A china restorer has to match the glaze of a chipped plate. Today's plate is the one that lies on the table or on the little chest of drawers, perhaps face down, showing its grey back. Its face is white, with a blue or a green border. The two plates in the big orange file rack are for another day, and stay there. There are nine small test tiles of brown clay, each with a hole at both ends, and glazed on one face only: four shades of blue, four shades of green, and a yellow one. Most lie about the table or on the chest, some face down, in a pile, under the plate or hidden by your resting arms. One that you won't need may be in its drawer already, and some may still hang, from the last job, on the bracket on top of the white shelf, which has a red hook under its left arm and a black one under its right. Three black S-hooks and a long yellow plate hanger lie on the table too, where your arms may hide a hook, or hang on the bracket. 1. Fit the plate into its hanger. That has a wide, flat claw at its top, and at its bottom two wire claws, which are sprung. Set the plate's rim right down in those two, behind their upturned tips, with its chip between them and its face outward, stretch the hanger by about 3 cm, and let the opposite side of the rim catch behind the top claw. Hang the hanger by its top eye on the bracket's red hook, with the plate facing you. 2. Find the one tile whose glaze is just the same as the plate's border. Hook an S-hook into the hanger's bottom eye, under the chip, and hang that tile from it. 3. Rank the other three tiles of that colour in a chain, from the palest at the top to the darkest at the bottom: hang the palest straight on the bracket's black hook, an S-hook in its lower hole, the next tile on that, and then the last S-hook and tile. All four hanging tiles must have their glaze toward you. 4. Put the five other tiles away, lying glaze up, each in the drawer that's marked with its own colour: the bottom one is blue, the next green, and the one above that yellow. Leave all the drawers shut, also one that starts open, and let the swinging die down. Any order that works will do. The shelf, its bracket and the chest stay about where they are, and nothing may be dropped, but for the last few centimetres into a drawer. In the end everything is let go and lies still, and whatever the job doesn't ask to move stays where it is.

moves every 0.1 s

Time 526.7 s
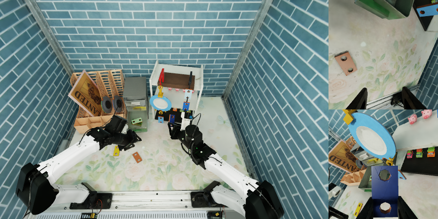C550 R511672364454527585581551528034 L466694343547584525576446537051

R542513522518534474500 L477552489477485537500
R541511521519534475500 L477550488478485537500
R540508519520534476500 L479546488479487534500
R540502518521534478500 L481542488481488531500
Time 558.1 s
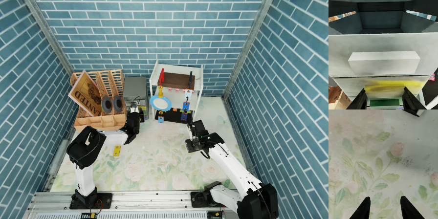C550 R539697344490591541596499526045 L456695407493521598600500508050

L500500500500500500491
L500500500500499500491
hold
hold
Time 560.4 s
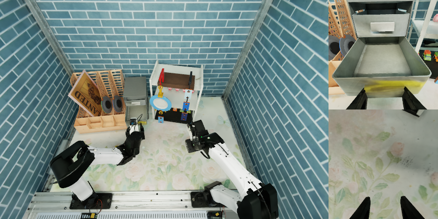C550 R539697344490591541596499526045 L459695377491520598600500509050

L497500483500501500490
L497500482
L498500483
L498500487
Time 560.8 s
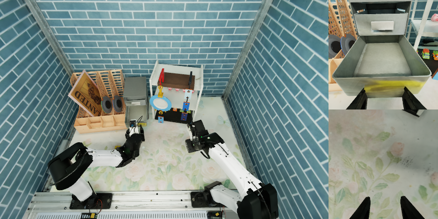C550 R539697344490591541596499526045 L459695375492520598600500508050

L498500489
L497500491
L498500491
L497500491500501500517
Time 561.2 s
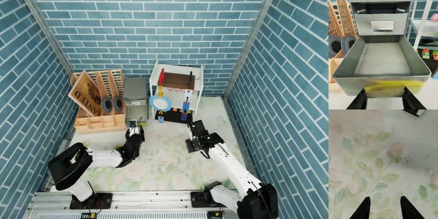C550 R539697344490591541596499526045 L459695374492520598600500509050

L497500491499501500517
L498499493500500500513
L498498497
L498500499
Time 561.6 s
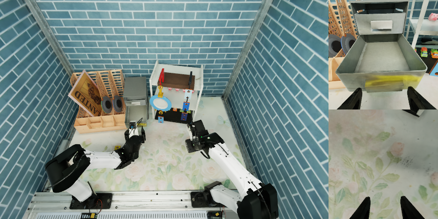C550 R539697344490591541596499526045 L459695372493521598600500507066

L497500500
L498500500
hold
hold
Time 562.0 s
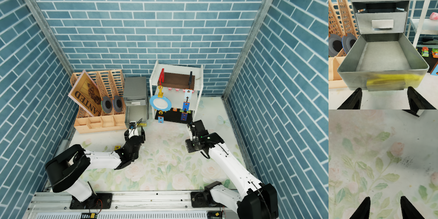C550 R539697344490591541596499526045 L459695372492521598600500508066

hold
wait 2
L493500488491501502500
L486500476483502504500
L475502468471503503494
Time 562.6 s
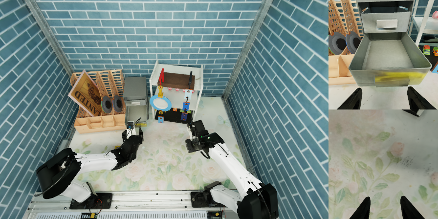C550 R539697344490591541596499526045 L456692368492527596600500508065

L469511466461504502494
L467524468454505502491
L464535468450505503494
L466545465448507503500
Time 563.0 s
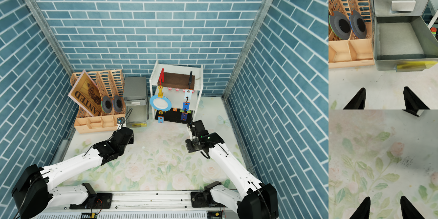C550 R539697344490591541596499526045 L446692361495557582600499506055

L469546463449508502500
L473544463450508500500
L477542464451508499500
L479542466451508498500
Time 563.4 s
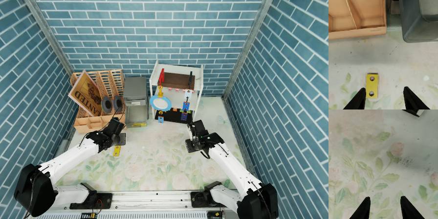C550 R539697344490591541596499526045 L436701355496584554600501506055

L479540466452508498500
L481536471456506497500
L482532475460505497500
L491519480472505497500
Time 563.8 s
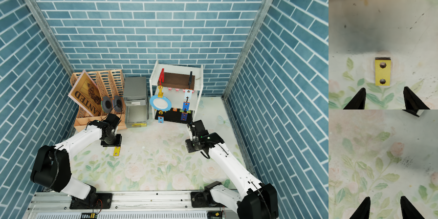C550 R539697344490591541596499526045 L427714349498599512600502505055

L498507484483504497500
L502499487491504497500
L503497491494503497500
L502497493495502498500
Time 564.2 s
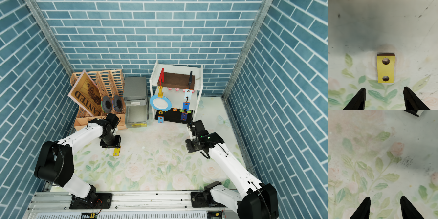C550 R539697344490591541596499526045 L426716346499600504600501503055

L502497494495502498500
L502498495496501499500
L501499497497501499500
L500502497
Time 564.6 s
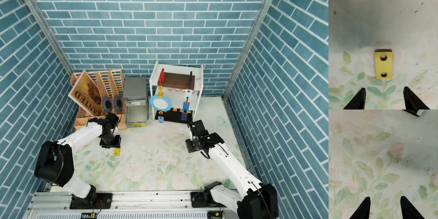C550 R539697344490591541596499526045 L427714345501600502600499501055

L500502498
hold
hold
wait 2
L500511504502499500500
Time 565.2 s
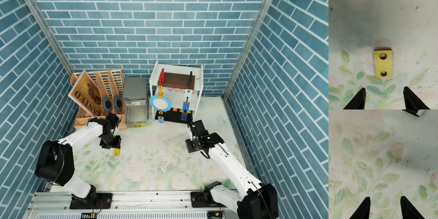C550 R539697344490591541596499526045 L427715345501600500600499500055

L501520506
L502527507503499500500
L501522504
L500518502
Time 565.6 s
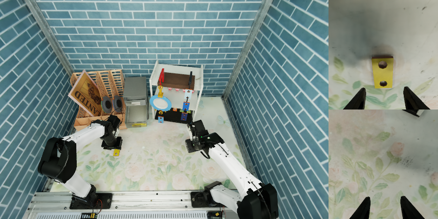C550 R539697344490591541596499526045 L427720346501600500600499500055

L500515502
L500517499
L499517498
L500515498
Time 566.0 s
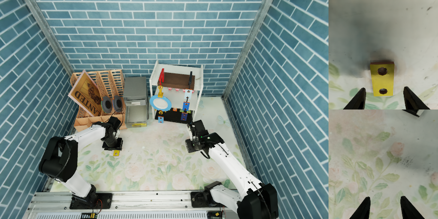C550 R539697344490591541596499526045 L427724346501600502600499500055

L500512499
L499511497500499501500
L499512496499499501500
L498513494
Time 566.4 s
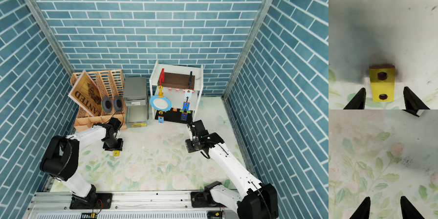C550 R539697344490591541596499526045 L427726346501600502600499500055

L499511494
L499508495
L499505497
L499505497
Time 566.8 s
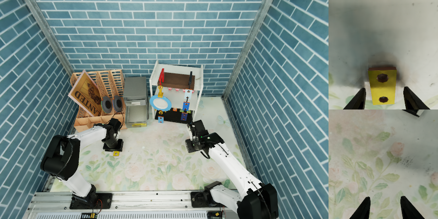C550 R539697344490591541596499526045 L427727346501600502600499500055

L499505496
L499505496
L499504497499499501495
L499502498499499500495
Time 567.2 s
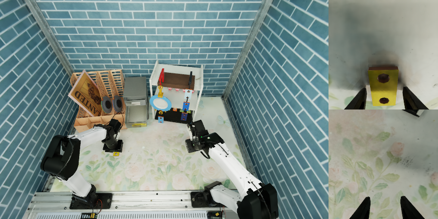C550 R539697344490591541596499526045 L427728345501600501600499501053

L500501500500500500490
L500501500500500500490
L500501499500500500490
L500500499500500500490
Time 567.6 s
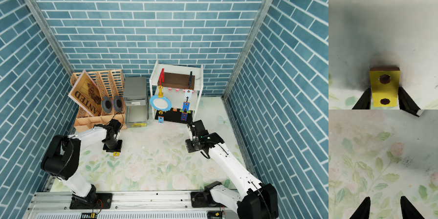C550 R539697344490591541596499526045 L427728345500600501600500501038

L500500499500500500490
L501500499500500500490
L500500499500500500490
L500500499500500500495
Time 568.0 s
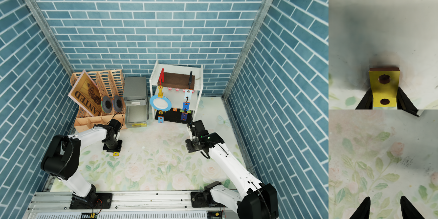C550 R539697344490591541596499526045 L427728345500600501600500501034

L500500499500500500495
L500500499500500500495
L500500499500500500505
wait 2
L501482496497498500500
L502463492495496501500
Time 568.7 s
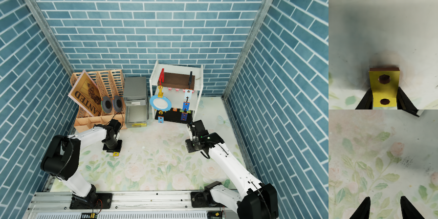C550 R539697344490591541596499526045 L427728345500600501600500502034

L513446500498482500500
L526433513504469498500
L534433518507460497500
L534437517506455497500
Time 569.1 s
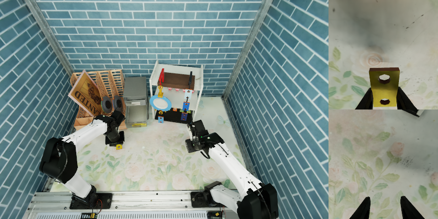C550 R539697344490591541596499526045 L435710350502600505596497528034

L533441515504452498500
L532443516503451498500
L530448519502450499500
L526452520502450500500
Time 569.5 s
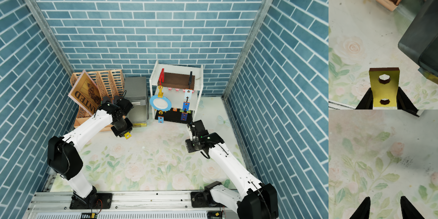C550 R539697344490591541596499526045 L449692359504599513574488566034

L522456528503451500500
L518460535504452500500
L508474547504454499500
L500488555505456499500
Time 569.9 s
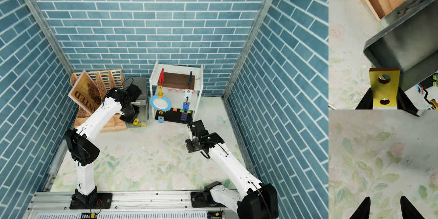C550 R539697344490591541596499526045 L459680376503598521538479590034

L494507546503469500500
L490519537502481501500
L488526523500491503500
L492526521502496502500
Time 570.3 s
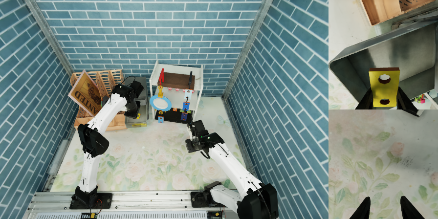C550 R539697344490591541596499526045 L458687386499598521519479596034

L494529518502498502500
L495529518
L495520517503499501500
L496514515503500501500
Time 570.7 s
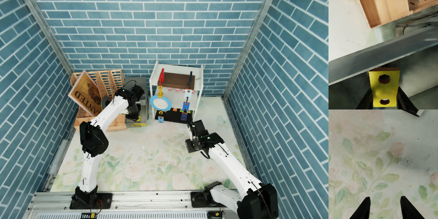C550 R539697344490591541596499526045 L457696389498598520518480596034

L496507512
L496505508
L496504506
L495503505
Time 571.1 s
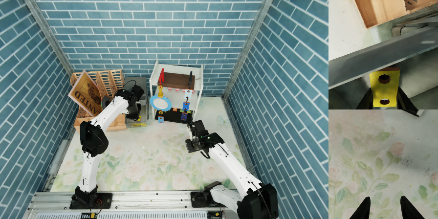C550 R539697344490591541596499526045 L458697390499598522517479596034

L495503504
L495503504
L495502504500500503514
L497501503500500502511
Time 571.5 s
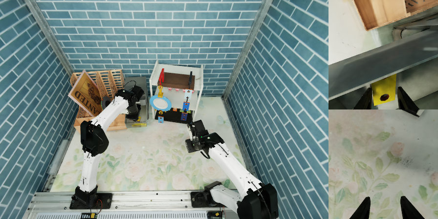C550 R539697344490591541596499526045 L457698391498598521518480596041

L498498502501500501507
L499497500
L499498500
L500498500
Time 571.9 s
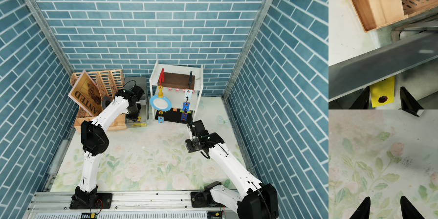C550 R539697344490591541596499526045 L456698391497598522518479596045

L500498499
L500498499
L500498500
L500498499
L500498500
hold
L500498500
L500498500
L500498500
L500498500
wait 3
L500484492499500501500
L500469484
L501457479504504505500
L500455475508507509500
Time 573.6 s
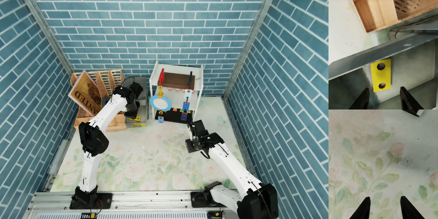C550 R539697344490591541596499526045 L456689390495597524519477595045

L501463469514513516513
L502472468519518521513
L500484469522521525518
L502488478525522525511
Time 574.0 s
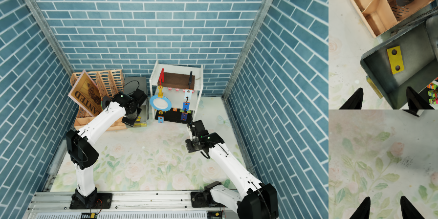C550 R539697344490591541596499526045 L456682375483591539542471586065

L502490482526522525513
L502488484527521524508
L503485483527521524505
L504484482528521523500
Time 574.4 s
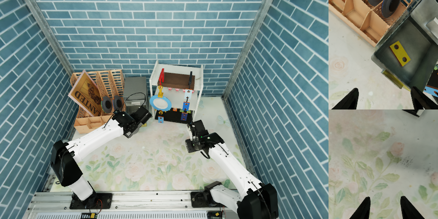C550 R539697344490591541596499526045 L456682365474575561568470566076

L510482483528522523500
L515482484529522522500
L519486500529522521500
L520492514529522520500
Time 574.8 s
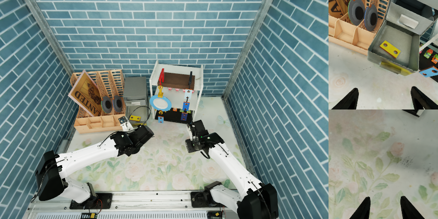C550 R539697344490591541596499526045 L459682359479553582589476539076

L514497525529520520500
L512497528529520519500
L507499528528519517500
L504500528527518516500
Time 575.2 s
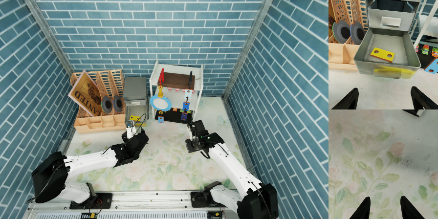C550 R539697344490591541596499526045 L459689365486534593598493517076

L503508527520513510500
L505517527513509506500
L508509525508507502500
L511496523507507498500
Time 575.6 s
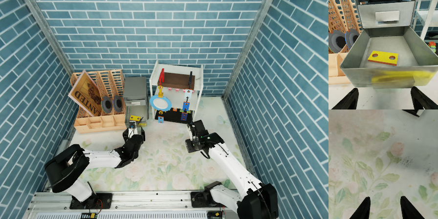C550 R539697344490591541596499526045 L456698372488526596599504511076

L509489531506506496500
L509489542505505496500
L508491550504505496500
L508491552504505496500
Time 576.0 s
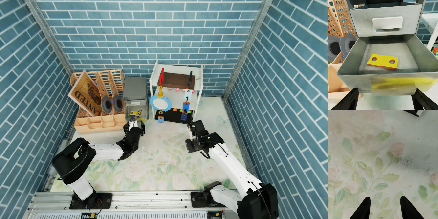C550 R539697344490591541596499526045 L455697385489525596599504510076

L507492552505505496500
L507492552505505496500
L507492546505504496500
L507492539505504496500
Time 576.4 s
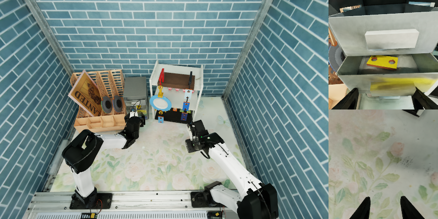C550 R539697344490591541596499526045 L454697399489524596599503510076

L508492528504504497500
L507494521504503497500
L507496512503503498500
L506498507503503498500
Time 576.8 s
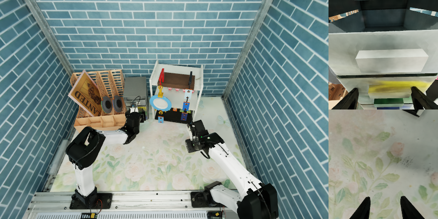C550 R539697344490591541596499526045 L454695406490523597599501510076

L506499504502503498500
L506498504502503498500
L505499504502502498500
L505498504502502498500
L504498503503502498500
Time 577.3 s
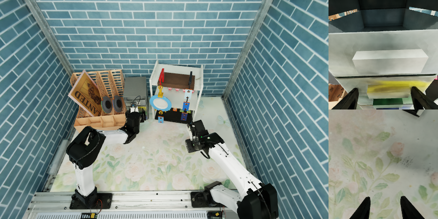C550 R539697344490591541596499526045 L455695407491523597600501509076

L503498502503502498500
L502497502
L502497501
L502498500
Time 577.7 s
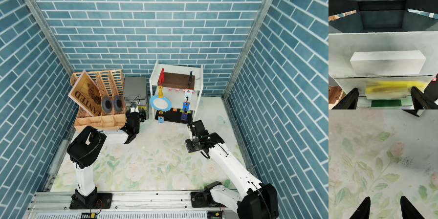C550 R539697344490591541596499526045 L455695408492521597600500509076

L501498500
hold
hold
hold
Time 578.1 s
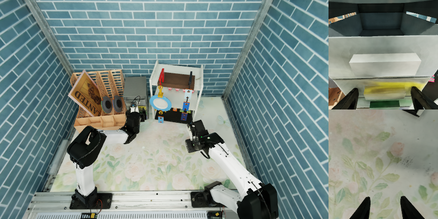C550 R539697344490591541596499526045 L456694408493520598600499507076

L499502499
L499502499
L499502499
L500500485499499501500
L501497471499498500500
L500495458
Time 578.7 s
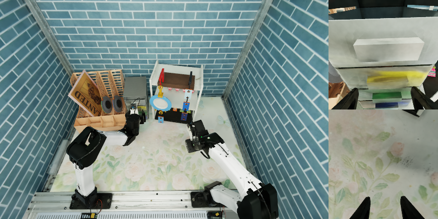C550 R539697344490591541596499526045 L455697405493522597600500507076

L501484452
L500481463502497498500
L495485464502496498500
L492491464501495499500
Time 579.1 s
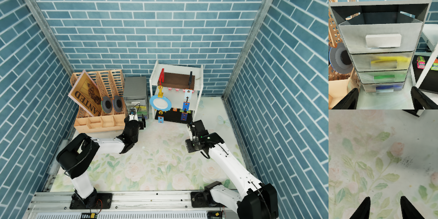C550 R539697344490591541596499526045 L456694392494521598600501506076

L492495461500496499500
L494492472500496498500
L495492477500496498500
L495495479500497499500
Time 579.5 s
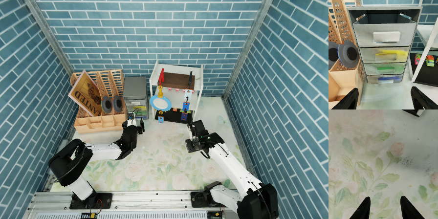C550 R539697344490591541596499526045 L456692384494520598600499506076

L495499477
L496499479
L496497482
L496498484
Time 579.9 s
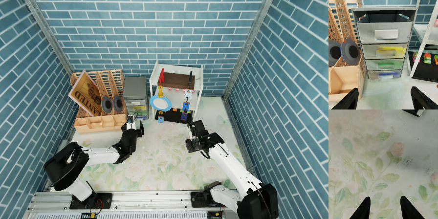C550 R539697344490591541596499526045 L456691379495519598600499506076

L496499484
L496500485
L496500484
L495500487
